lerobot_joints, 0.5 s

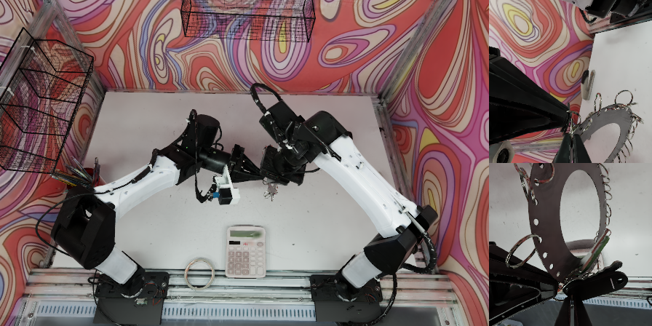R joints 42 93 103 -86 -8 57, 224 -76 255, 7 27 -96, -24 -93 -28, 2. L joints -35 92 65 -6 63 109, 239 -47 242, -21 -95 -24, -16 28 -95, 1. Camera -123 -5 932, 50 0 -87, 1 -100 1
{"right_j1.pos": 42.1, "right_j2.pos": 92.9, "right_j3.pos": 103.2, "right_j4.pos": -85.7, "right_j5.pos": -8.1, "right_j6.pos": 56.8, "right_grip.pos": 2, "left_j1.pos": -34.6, "left_j2.pos": 92.1, "left_j3.pos": 64.6, "left_j4.pos": -6.3, "left_j5.pos": 63.5, "left_j6.pos": 108.9, "left_grip.pos": 2}

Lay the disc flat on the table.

{"right_j1.pos": 43.1, "right_j2.pos": 92.7, "right_j3.pos": 104.1, "right_j4.pos": -86.3, "right_j5.pos": -6.0, "right_j6.pos": 56.2, "right_grip.pos": 19, "left_j1.pos": -34.7, "left_j2.pos": 90.6, "left_j3.pos": 61.0, "left_j4.pos": 1.4, "left_j5.pos": 62.8, "left_j6.pos": 104.7, "left_grip.pos": 0}
